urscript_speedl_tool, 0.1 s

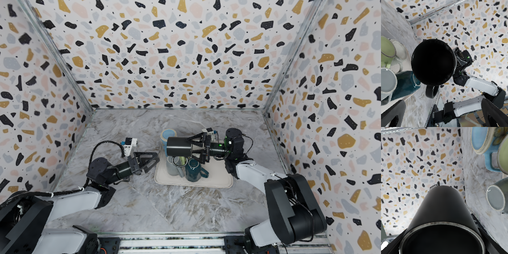R 4 581 379, -98 9 17, 7 99 -15, 80. L -127 583 328, 91 -8 40, 6 -94 -33, 95. Camera 792, 1 77 64, 100 -2 0

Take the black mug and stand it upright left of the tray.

speedl(in_tool([-0.003, 0.006, 0.008, 0.05, -0.11, -0.06]), a=5) # right
rq_move(148) # right
speedl(in_tool([-0.003, 0.009, 0.016, -0.07, -0.07, -0.08]), a=5) # left
rq_move(0) # left
